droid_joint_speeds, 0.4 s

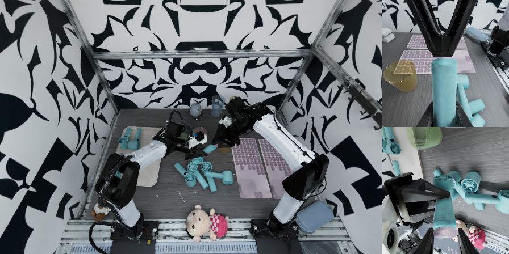R joints 30 102 106 -77 -28 38, 296 -55 243, -1 54 -84, -10 -84 -53, 27. L joints -28 97 63 -11 58 38, 295 -9 176, -7 -92 -38, -100 6 5, 22. Camera -119 66 887, 62 -1 -78, -1 -100 0

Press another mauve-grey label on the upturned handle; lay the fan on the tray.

[0.00, 0.00, 0.00, 0.00, 0.00, 0.00, 0.77, 0.00, 0.00, 0.00, 0.00, 0.00, 0.00, 0.88]
